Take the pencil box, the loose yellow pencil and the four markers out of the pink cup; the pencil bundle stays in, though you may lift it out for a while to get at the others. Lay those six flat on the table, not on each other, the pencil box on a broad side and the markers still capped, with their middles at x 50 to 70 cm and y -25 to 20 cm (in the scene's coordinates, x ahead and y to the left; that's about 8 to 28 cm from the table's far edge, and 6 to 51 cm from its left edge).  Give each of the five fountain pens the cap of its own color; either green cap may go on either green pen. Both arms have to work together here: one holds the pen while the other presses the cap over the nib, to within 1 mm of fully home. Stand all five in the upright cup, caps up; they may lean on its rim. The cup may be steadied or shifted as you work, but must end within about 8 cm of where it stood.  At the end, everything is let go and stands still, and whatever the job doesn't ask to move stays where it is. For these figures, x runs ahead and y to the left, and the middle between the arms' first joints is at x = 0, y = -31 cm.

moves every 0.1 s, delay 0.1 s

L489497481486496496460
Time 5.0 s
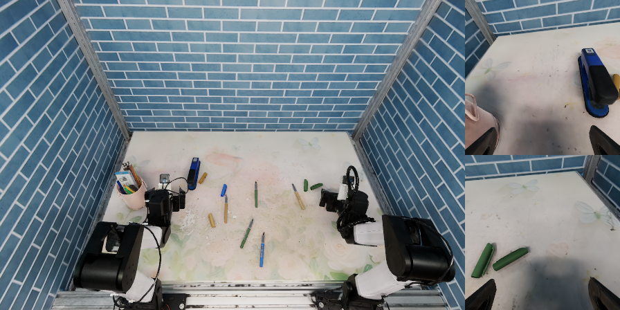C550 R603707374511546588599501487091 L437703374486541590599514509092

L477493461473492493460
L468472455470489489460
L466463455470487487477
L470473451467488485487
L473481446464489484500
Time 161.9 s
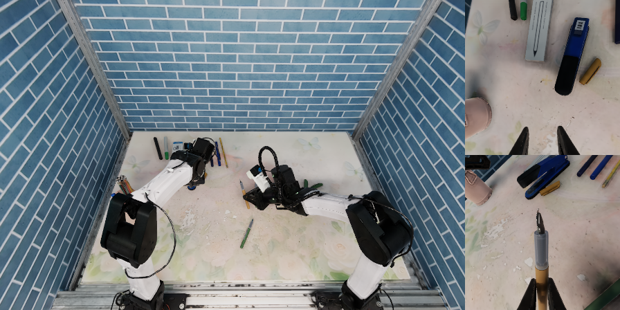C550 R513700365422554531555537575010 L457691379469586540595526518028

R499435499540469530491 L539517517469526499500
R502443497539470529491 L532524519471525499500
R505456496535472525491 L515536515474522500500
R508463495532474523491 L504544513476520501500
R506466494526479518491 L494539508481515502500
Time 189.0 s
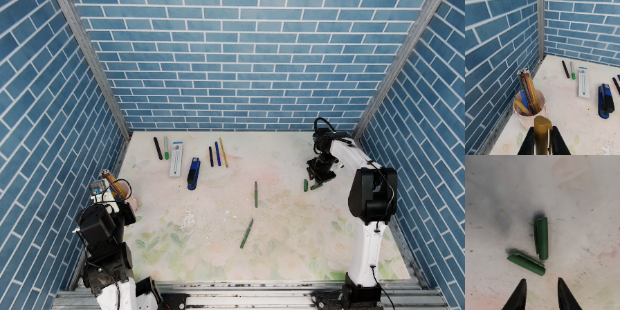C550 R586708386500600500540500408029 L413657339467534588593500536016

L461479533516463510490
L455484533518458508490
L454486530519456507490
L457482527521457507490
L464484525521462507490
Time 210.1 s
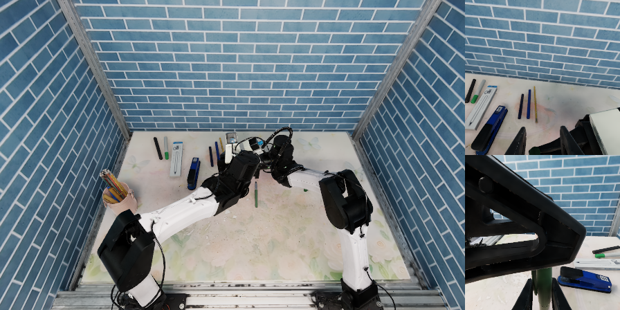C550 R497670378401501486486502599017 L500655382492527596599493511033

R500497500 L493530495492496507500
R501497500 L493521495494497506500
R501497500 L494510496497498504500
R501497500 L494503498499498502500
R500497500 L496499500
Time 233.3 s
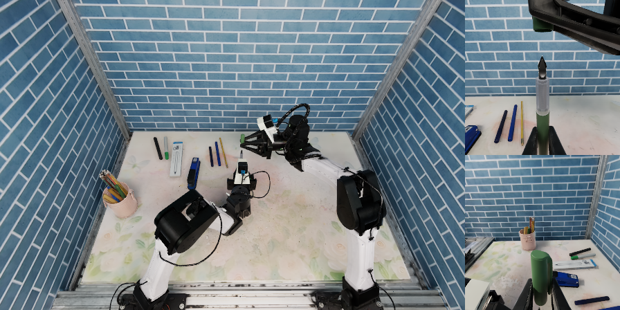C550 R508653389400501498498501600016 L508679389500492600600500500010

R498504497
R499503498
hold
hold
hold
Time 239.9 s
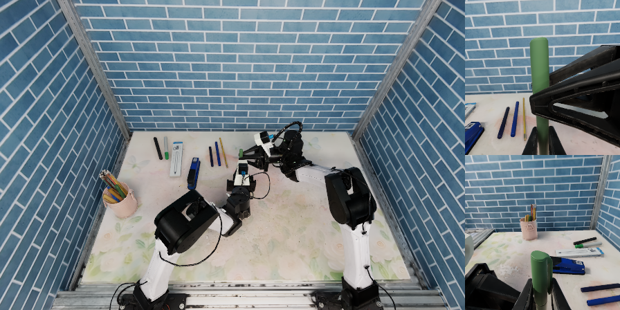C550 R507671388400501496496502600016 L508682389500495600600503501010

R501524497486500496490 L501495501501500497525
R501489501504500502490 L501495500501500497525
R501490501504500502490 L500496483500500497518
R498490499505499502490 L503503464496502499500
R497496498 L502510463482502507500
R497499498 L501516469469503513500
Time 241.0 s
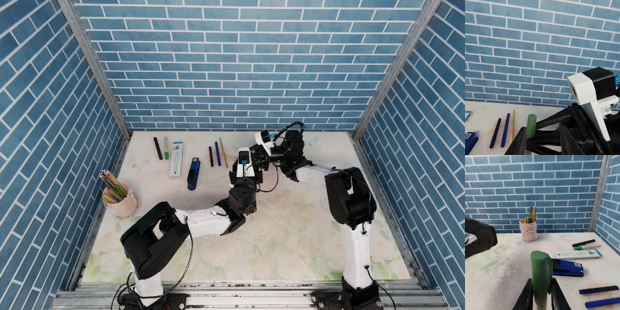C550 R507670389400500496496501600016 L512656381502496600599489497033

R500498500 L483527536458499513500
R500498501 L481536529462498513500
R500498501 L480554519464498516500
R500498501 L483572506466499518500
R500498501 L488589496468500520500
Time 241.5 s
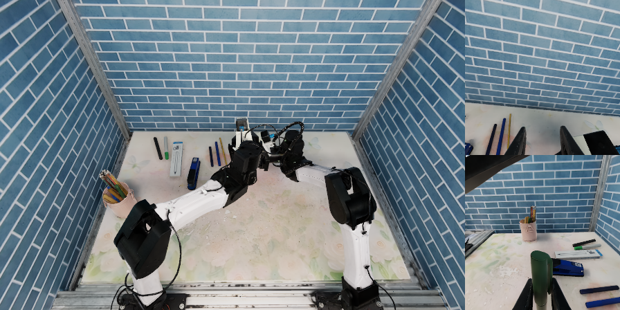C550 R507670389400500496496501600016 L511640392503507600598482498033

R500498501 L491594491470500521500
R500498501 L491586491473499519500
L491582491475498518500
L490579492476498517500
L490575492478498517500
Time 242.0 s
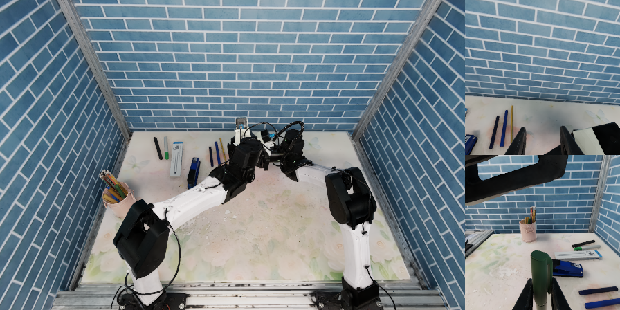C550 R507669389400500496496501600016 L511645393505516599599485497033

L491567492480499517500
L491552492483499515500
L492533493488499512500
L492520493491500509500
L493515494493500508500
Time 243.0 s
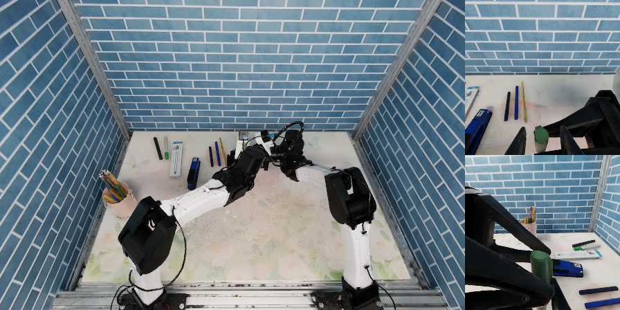C550 R507669389400500496496501600016 L508663391501534594600499500033

hold
R500498499 L499498500
R500498499 L499498500
R500498499 L499498500
R500498499 L499498500
R500498499 L499498500
R500498499 L499498500500500500467
R500498499 L499498500500500500467
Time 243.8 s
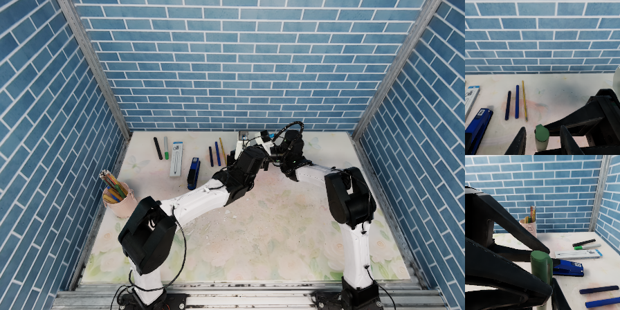C550 R507670389400500496496501600016 L508664390500535594600500500024

R500498499 L500496500501500499487
R500498499 L500496501501500499489
R500498499 L500496501501500499489
R500498499 L500496500501500499489
R500498499 L500496500
R500498499 L500496501
R501498499 L500496501
L500496501
L500497501
L500497500
L500497500
L500497501
L500497501
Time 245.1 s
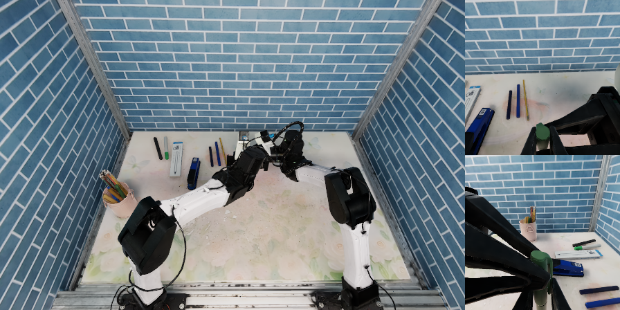C550 R507670389400500496496501600016 L508664390500535594600501499012

L500497501
L500497500
L500497500
L500497501
L500497501
L500497501
L500497501
L500498501
L500498501
L500498501
L500498501
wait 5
R500500500500500500515
R500500500500500500515
R500500500500500500513
R500502502 L501503498499500503490
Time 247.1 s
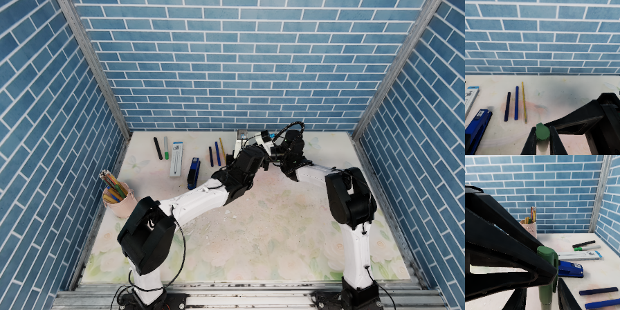C550 R507669388400500496496500600029 L508662391501533594600497500012

R521502502499503500500 L482503496498501504490
R542500503499504500500 L462502495498500504490
R556500503498506499500 L441501489497495505490
R561495507499507500500 L432501487497490505490
R544495504500505500500 L437507479494486506490
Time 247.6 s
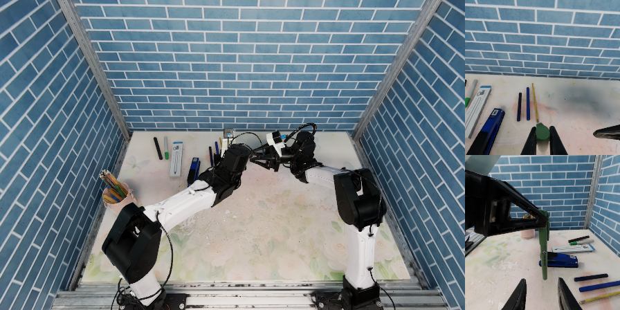C550 R520669389400500501501501600030 L494659390496532595600495506012

R527498501500503500500 L438516473491482507490
R510502499 L437522470488479507490
R502504499 L433524469487477507490
R501503500 L432523469487476506490
R500502501 L432522467487476506490
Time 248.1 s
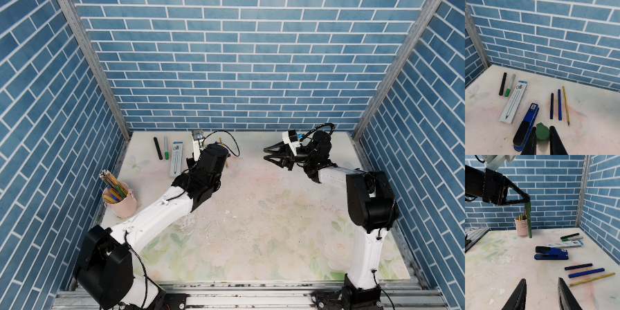C550 R530667390400500505505499600030 L471654382475534591595493529012

R500502501 L433522466487476506490
R500502501 L433521466487476505490
R500502501 L434520466487476505490
R500502501 L435519466487477504490
R500502501 L439516467488478504490
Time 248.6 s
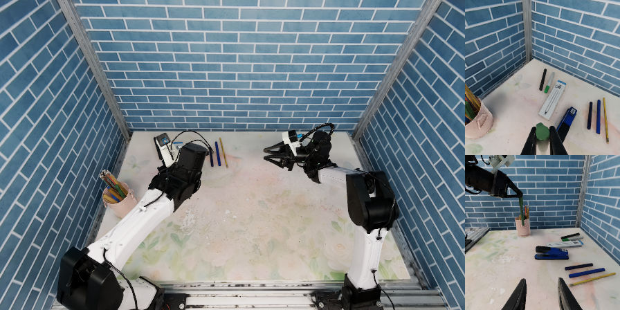C550 R530667389400500505505499600030 L445653373449539577581492558012

L443513469489479503490
L457512475490484503490
L470511481490488503490
L484509487491494503490
L492508490492497504490
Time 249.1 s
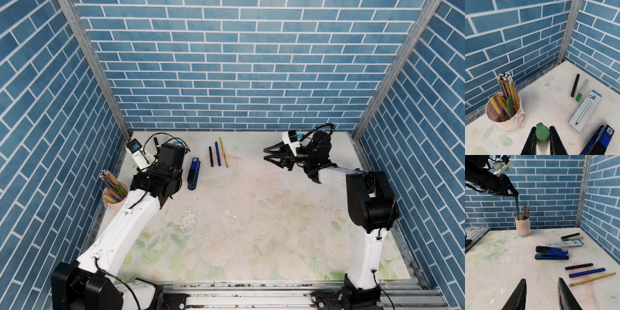C550 R530667389400500505505500600030 L427654365434542562566492575012

L496510492492499504490
L497510493492499504490
L497510493492499504490
L497510493492499505490
L497509494492499504490
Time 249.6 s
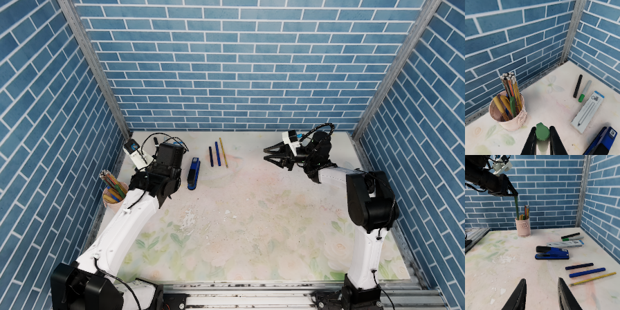C550 R530667389400500505505500600030 L426654364433543560564493576012

L498508496494500503490
L500507498495500502490
L501505500497500502490
L501504501
L500502501
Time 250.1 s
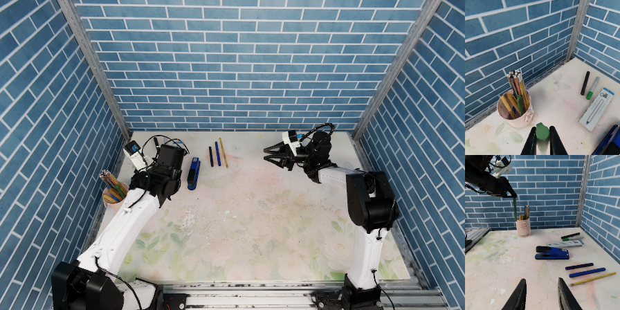C550 R530667389400500505505500600030 L425656363431544557564499577012

hold
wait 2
L485498505502510498490
L468495510504519496490
L453492509504525496490
L454483513506531497490
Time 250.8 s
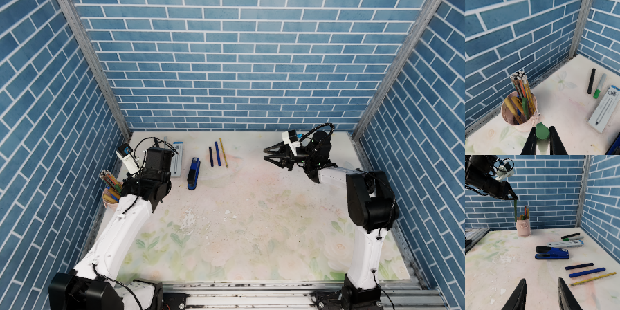C550 R530667389400500505505500600030 L415659361433547558566500575012

L456481516506533502490
L455485516504532505490
L470497516504527506490
L485507518505523506490
L503524519505520505490
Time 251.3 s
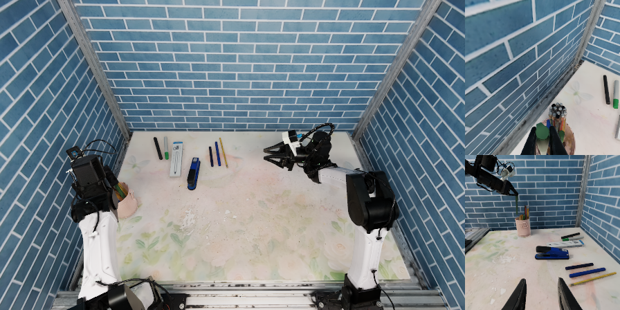C550 R530667389400500505505500600030 L389657359444546569577500563012

L509532516506515504490
L508534511508510503490
L507531509509507503490
L505526509509506503490
L504522509509505503490
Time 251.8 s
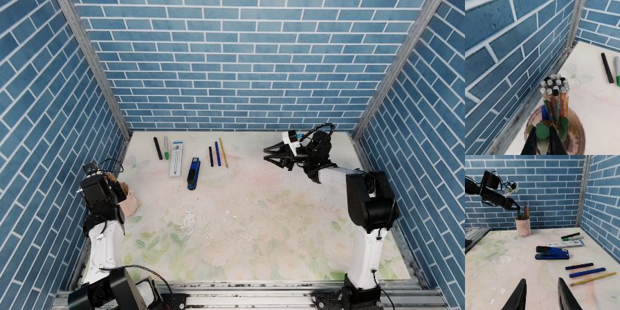C550 R530667389400500505505500600030 L391679359452549573584502554012

L504515509509505503490
L504511508508505502490
L503503509508505502490
L503499509507504502490
L503495508507504502490
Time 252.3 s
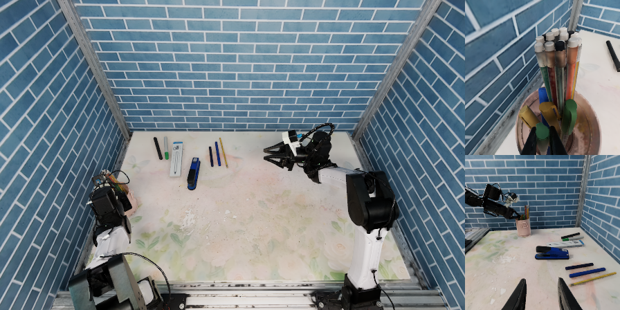C550 R530667389400500505505500600030 L392690359453549573585502553012

L503494507506504501490
L504494506505504500490
L504494506505504500490
L504494506505504500490
L504494506504504500490
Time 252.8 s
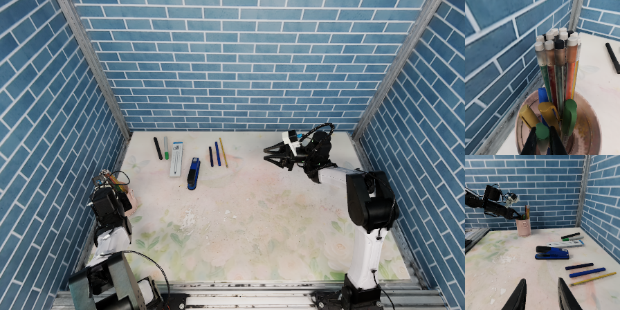C550 R530668389400500505505500600030 L392690359453547574585502553012

L503494505504503500490
L502495504503502500490
L501496503
L500498501
hold
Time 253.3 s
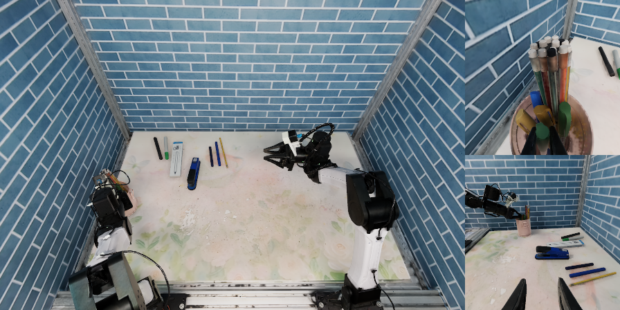C550 R530668389400500505505500600030 L393689361455544577586500550012

hold
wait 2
L500500500500500500514
L500500500500500500512
L510498483497500498510
L519497467494501497500
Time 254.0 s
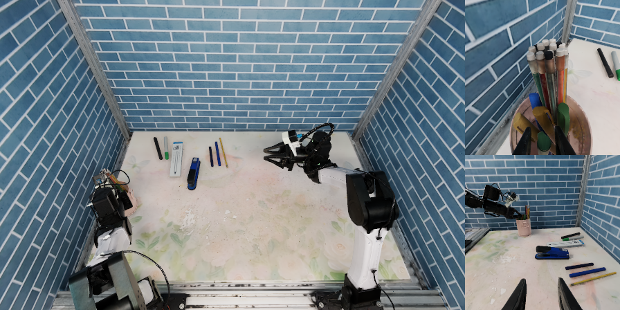C550 R530668389400500505505500600030 L393688361455544578587500550023

L530489453490506494500
L536484449486511491500
L532481454484513491500
L529477460483515492500
L523483470485513494500
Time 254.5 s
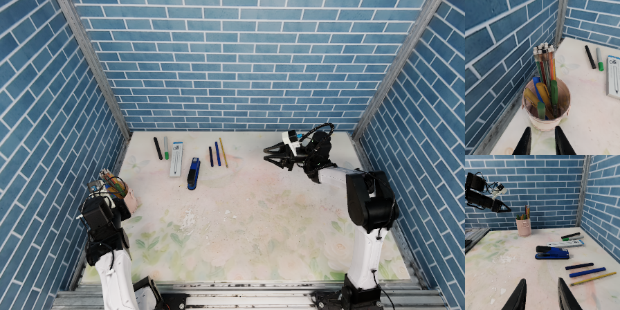C550 R530668389400500505505500600030 L400676346461547579589499545023

L520492477487511495500
L518505485490509496500
L514507490492506496500
L510504493495504498500
L507499495497503499500
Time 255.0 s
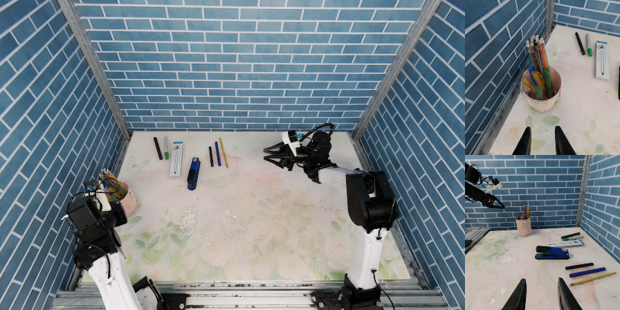C550 R530668389400500505505500600030 L404673340470556577593500537023

L506496497
L505495497
L504495498
L503496498
L502499499
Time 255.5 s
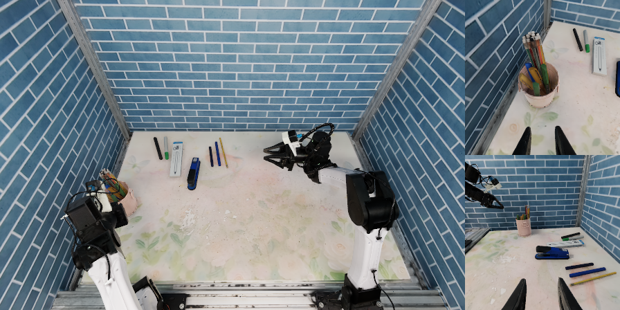C550 R530668389400500505505500600030 L405672339471558576594500535023

hold
hold
hold
hold
hold
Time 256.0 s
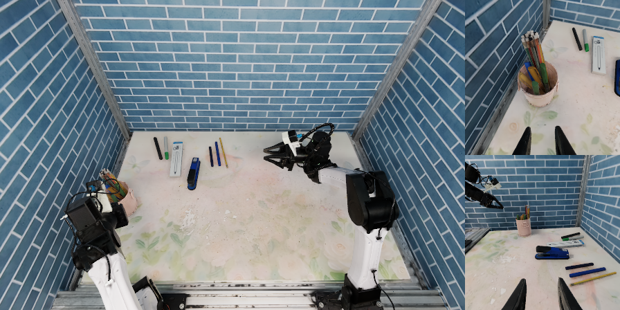C550 R530668389400500505505500600030 L406672339472558576594500535023

hold
hold
hold
hold
hold
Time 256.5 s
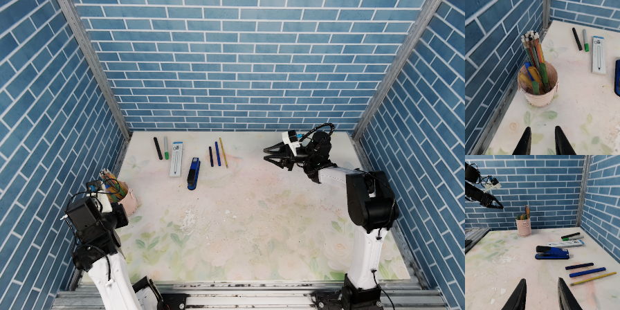C550 R530668389400500505505500600030 L406672339472558576594500535023

hold
hold
hold
hold
hold
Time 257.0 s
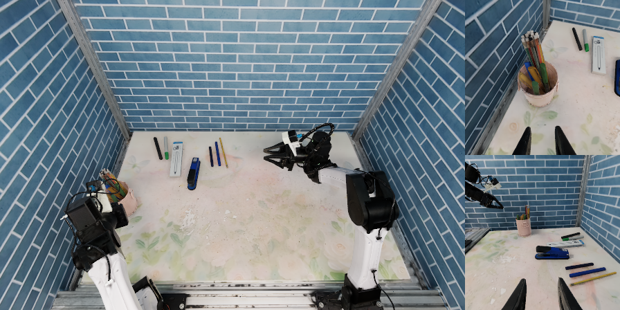C550 R530668389400500505505500600030 L406672339472558576594500535023

done
